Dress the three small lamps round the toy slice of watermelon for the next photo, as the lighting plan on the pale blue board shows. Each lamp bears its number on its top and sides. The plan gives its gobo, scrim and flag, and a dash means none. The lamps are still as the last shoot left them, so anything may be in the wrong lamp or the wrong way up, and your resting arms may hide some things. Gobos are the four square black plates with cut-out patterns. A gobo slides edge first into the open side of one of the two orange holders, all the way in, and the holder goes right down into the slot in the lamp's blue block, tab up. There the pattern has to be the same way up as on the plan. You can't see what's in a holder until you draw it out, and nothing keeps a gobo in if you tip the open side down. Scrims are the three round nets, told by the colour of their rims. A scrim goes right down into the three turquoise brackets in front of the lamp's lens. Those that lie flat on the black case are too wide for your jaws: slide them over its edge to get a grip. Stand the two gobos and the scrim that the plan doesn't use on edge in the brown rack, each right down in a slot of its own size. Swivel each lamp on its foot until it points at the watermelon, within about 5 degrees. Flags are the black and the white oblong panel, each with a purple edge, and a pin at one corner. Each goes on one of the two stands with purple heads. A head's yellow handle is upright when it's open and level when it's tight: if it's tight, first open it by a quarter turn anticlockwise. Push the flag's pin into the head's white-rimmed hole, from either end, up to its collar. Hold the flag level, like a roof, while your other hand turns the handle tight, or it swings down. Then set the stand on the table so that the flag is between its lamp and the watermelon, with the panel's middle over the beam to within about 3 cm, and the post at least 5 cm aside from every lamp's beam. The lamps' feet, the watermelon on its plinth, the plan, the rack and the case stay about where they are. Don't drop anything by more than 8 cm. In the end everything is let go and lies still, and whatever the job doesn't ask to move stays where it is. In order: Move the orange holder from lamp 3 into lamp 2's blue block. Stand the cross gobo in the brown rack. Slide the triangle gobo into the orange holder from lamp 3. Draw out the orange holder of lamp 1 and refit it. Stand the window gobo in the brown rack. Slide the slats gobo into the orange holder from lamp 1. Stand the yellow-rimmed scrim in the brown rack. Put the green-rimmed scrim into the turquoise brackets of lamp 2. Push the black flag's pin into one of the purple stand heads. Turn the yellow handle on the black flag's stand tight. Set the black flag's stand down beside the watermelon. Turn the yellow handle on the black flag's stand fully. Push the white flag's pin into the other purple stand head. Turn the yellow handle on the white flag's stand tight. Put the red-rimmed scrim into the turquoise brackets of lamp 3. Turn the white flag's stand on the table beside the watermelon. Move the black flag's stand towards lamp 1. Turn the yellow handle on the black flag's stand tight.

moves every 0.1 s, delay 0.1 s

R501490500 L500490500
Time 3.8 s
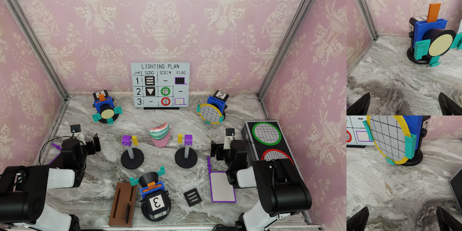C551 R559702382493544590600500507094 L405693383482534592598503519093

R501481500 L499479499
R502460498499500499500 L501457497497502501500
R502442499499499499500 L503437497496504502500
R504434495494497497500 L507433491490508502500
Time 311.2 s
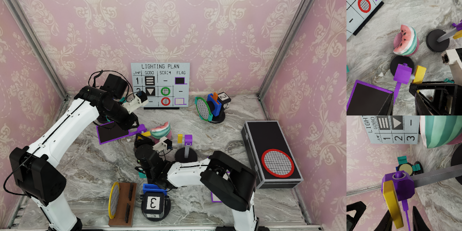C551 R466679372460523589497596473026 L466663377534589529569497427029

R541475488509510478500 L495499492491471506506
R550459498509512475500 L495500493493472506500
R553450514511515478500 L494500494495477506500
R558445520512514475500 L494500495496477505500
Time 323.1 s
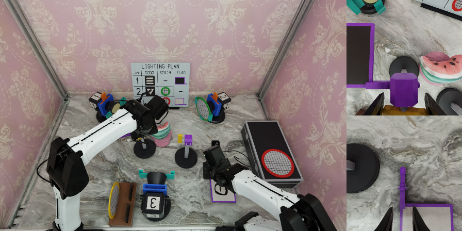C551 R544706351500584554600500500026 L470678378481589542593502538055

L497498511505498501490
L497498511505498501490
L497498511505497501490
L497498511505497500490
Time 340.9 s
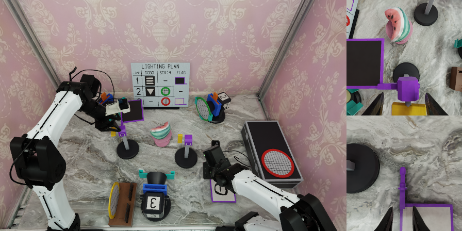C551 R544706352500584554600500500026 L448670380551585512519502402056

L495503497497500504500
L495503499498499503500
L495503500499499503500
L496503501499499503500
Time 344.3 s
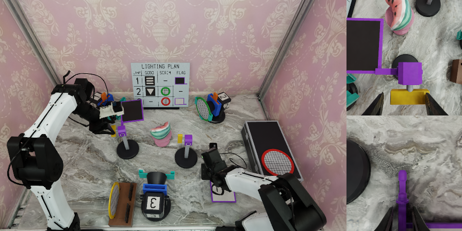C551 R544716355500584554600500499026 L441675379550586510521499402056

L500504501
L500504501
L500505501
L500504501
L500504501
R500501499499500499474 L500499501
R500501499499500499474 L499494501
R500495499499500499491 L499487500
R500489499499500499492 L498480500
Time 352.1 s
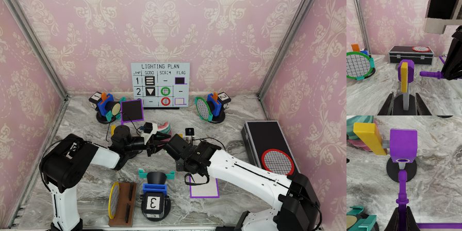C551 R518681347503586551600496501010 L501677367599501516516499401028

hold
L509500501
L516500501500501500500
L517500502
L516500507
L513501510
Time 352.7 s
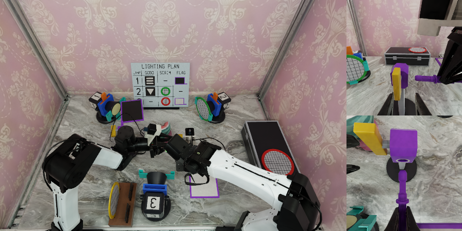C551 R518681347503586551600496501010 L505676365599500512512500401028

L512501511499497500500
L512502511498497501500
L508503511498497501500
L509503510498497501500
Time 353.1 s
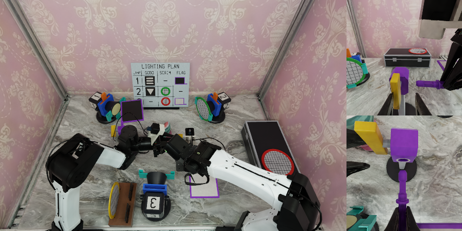C551 R518681347503586551600496501010 L508676365599499512512501401028

L512503508
L514503506
L514503503
L512504500
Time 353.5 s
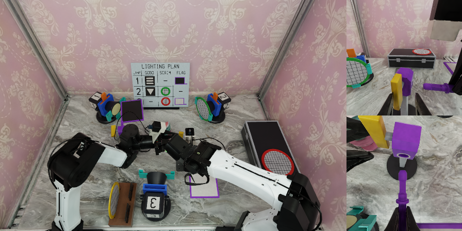C551 R518681347503586551600496501010 L509675368599499516516501401028

L509505499498501501500
L509505498498502501481
L509505498498502501481
L508506496497502502490
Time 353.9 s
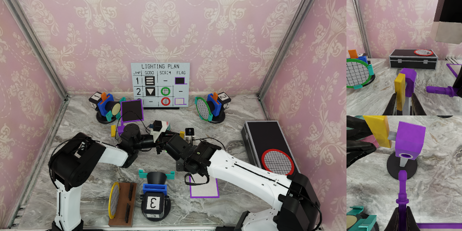C551 R518681347503586551600496501010 L510675369599498517517501401014

L505507495497502502500
L501506499497501502500
L499504502
L499503502
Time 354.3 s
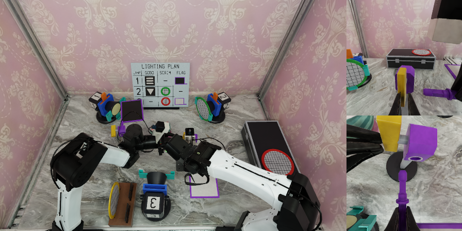C551 R518681347503586551600496501010 L512676368599500515515500401009

L498502502
L498502501
L498501501
hold
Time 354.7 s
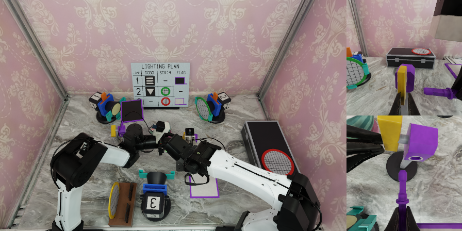C551 R518681347503586551600496501010 L512676368599500515515499401009

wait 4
R503499502499502501491
R505498503499504502491
R508497504498505502491
R507498503498505502491
R508499503497506503491
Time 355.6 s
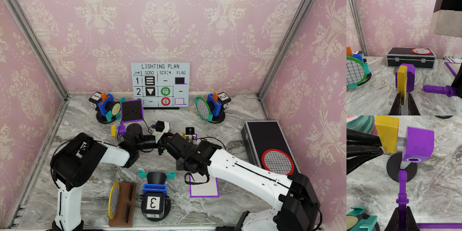C551 R519680348503586551600497499010 L512676368599501515515499401009

R508499503497506503491
R508499502497506503491
R506499501497504503491
R504501499498503502491
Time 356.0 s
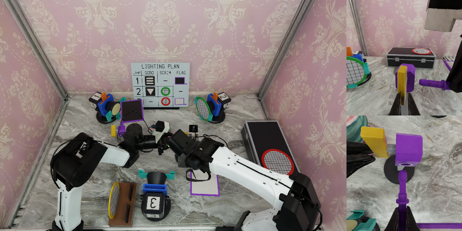C551 R520679350504586550600498495010 L512677368599501515515499401009

R503501499498502502491
R502501499498502502491
R502501499498502502491
R503501499
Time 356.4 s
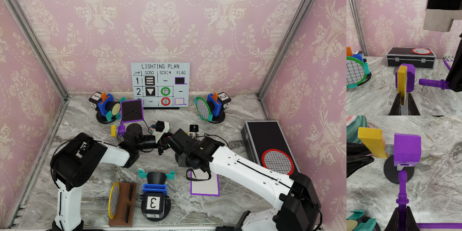C551 R521679350504587549600499494010 L512677368599501515515499401009

R502500499
hold
hold
hold
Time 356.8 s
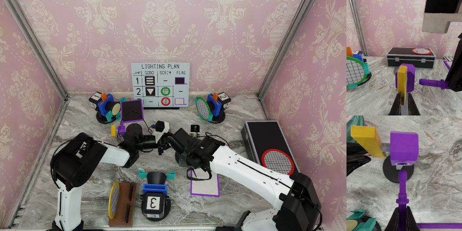C551 R521680349504588548600499493010 L512677368599501515515499401009

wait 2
R499499501501501499491
R496499502501502498491
R496500503501504497491
R497502505501505495491
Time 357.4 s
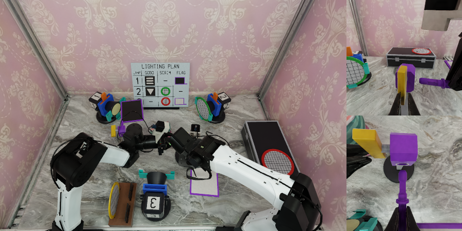C551 R521679350504588548600501491010 L512677368599501515515499401009

R499504503501503495491
R500504501501502495491
R502503500501501496491
R501502500501500496491
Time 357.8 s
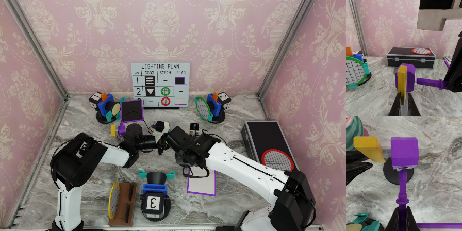C551 R520679351507588548599499487010 L512677368599501515515499401009

R501503500501499496491
R500503500501499496491
R500503500501499497491
R501502500
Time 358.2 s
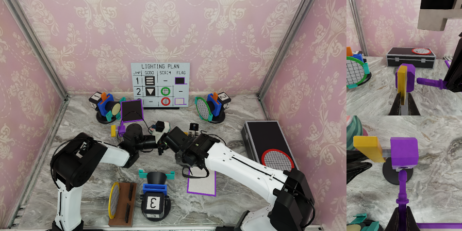C551 R520679351508587548599498487010 L512677368599501515515499401009

hold
hold
hold
hold
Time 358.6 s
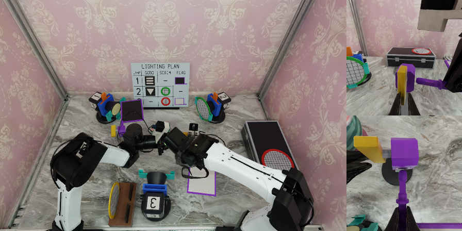C551 R520679351509587549599496487010 L512677368599501515515499401009

R502502500
R503503501498501500491
R503503500
R502503500
R501502499
R501502500
R502502500
R501502500
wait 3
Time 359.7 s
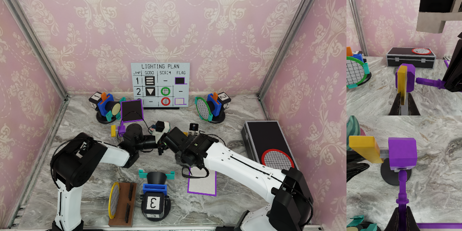C551 R521680351510587548599496487010 L512677368599501515515499401009

hold
hold
hold
hold
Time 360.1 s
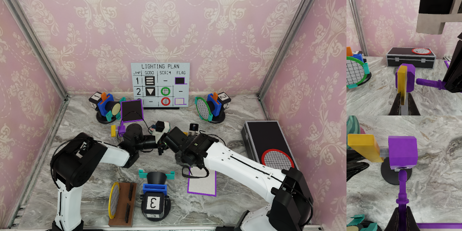C551 R520680351509588547599497487010 L512677368599501515515499401009

R501500501501499499491
R501499502502498499491
R501499504
R502499507
R502499506
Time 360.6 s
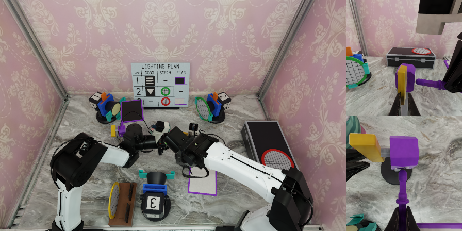C551 R521680351509588547599496488010 L512677368599501515515499401009

R500500505
R499500503
R499500502
R499500502
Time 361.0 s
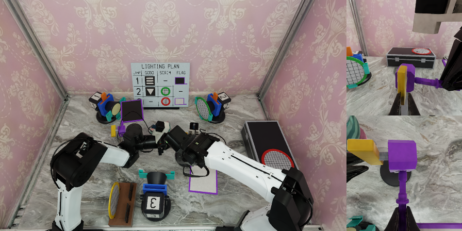C551 R521680352509587548599496489010 L512677368599501515515499401009

R499500502
hold
hold
hold
hold
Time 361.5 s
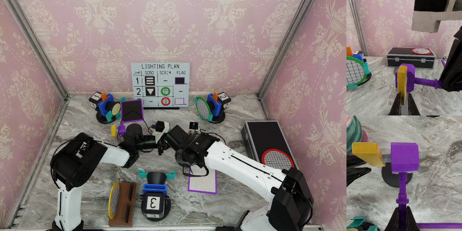C551 R520680352508587549599497489010 L512677368599501515515499401009

hold
hold
hold
hold
R502500504
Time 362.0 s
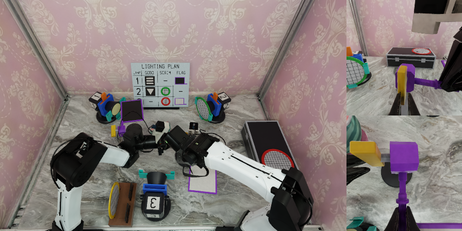C551 R521680352509587549599496488010 L512677368599501515515499401009

R502500508500499499491
R502500513
R502500517
R501501515
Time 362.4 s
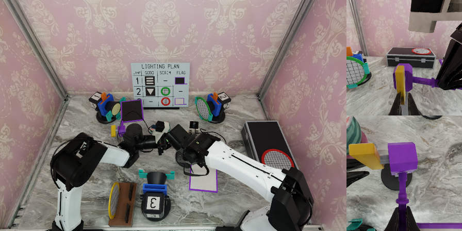C551 R521680354509586550599496489010 L512677368599501515515499401009

R500502514
R499503513
R498503514
R496504514 L499500503
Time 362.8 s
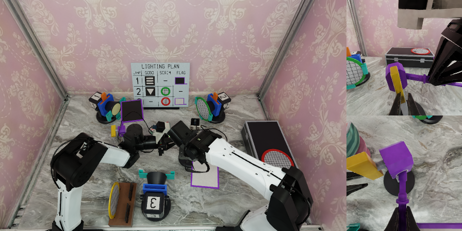C551 R523679357510586550599494489010 L512677367599501514514499401009

R495504514 L499500503
R494504514 L499500503
R494505512498500502491 L499500503
R494506509498500502491 L499500503
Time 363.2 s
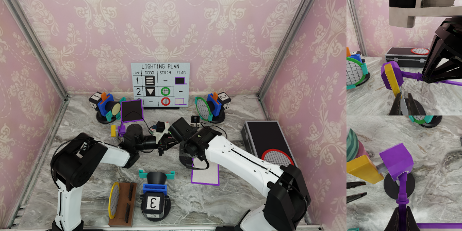C551 R523678360511586551599494489010 L512677367599501514514499401009

R494506506497499502491 L499500502
R495506505497499502491
R495506504497499502491
R495506504497500502491
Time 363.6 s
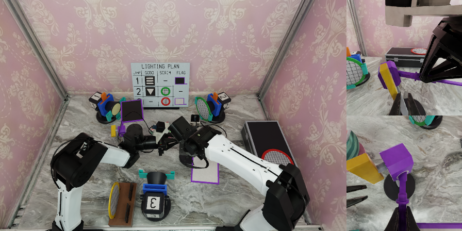C551 R523678361511585551599494489010 L512677367599501514514499401009

R495507502497500502491
R496507499497499502491
R497507496496499501491
R498507494496499501491
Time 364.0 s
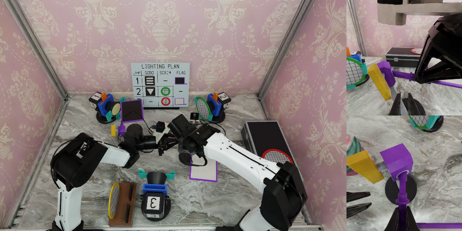C551 R522678363510585552599495488010 L512677367599501514514499401009

R499507495496499500491
R500507494496499500491
R500507494496499500491
R501507494496499500491
